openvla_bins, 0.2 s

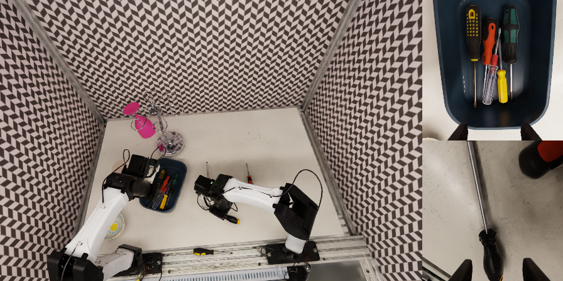R 48 288 926, 6 56 83, 52 -72 46, 44. L -235 202 890, 11 30 95, 96 21 -18, 49. Camera 993, -3 -55 -84

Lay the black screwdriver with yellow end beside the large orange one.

130 131 125 127 124 121 125 128 128 128 128 128 128 141
